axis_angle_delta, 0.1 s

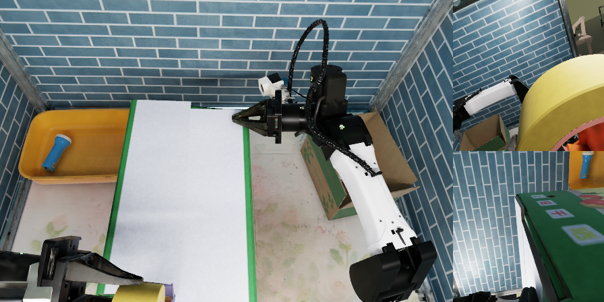R 421 -52 396, 10 98 -17, -3 -16 -99, 0. L 58 94 559, -13 -99 1, -92 12 -38, 24. Camera -5 5 963, 52 -5 -85, -2 -100 4

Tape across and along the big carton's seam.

right position: 0.6 -0.1 -2.9; rotation: -0.39 0.88 -0.28 5.8
left position: 5.1 2.7 0.5; rotation: 0.24 0.49 0.84 14.1; gripper: 0.0
